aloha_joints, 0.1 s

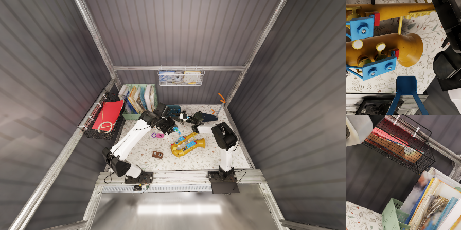R joints 27 116 65 71 -56 -15, 380 49 264, 11 97 19, 84 -20 51, 22. L joints -36 86 95 -67 22 -78, 250 40 293, 16 -60 -78, 53 -62 58, 31. Camera -125 54 897, 63 0 -77, -1 -100 -1
[-0.635, 1.496, 1.650, -1.168, 0.375, -1.353, 0.35, 0.475, 2.030, 1.134, 1.237, -0.977, -0.268, 0.25]

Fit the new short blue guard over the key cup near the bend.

[-0.759, 1.543, 1.682, -1.299, 0.205, -1.439, 0.00, 0.475, 2.030, 1.134, 1.237, -0.977, -0.268, 0.24]
